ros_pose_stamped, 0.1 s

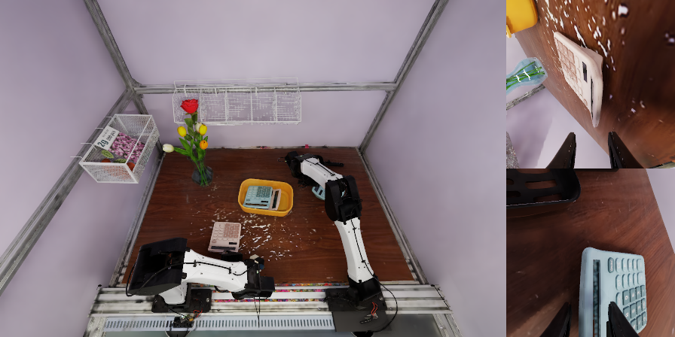R 485 -257 42, 22 -65 -73, -46 -73 51, 36. L 128 153 80, 69 34 -64, -70 6 -71, 34. Camera -121 55 886, 64 0 -77, -1 -100 0
right_pose: {position: {x: 0.4848, y: -0.2568, z: 0.0418}, orientation: {x: 0.911, y: -0.190, z: 0.184, w: 0.317}}
right_gripper: {position: 0.0364}
left_pose: {position: {x: 0.1276, y: 0.1529, z: 0.0803}, orientation: {x: -0.669, y: 0.612, z: -0.153, w: 0.393}}
left_gripper: {position: 0.0337}

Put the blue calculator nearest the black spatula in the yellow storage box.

right_pose: {position: {x: 0.4869, y: -0.2599, z: 0.0328}, orientation: {x: 0.912, y: -0.183, z: 0.187, w: 0.316}}
right_gripper: {position: 0.0223}
left_pose: {position: {x: 0.1277, y: 0.1529, z: 0.0804}, orientation: {x: -0.669, y: 0.612, z: -0.153, w: 0.393}}
left_gripper: {position: 0.0336}
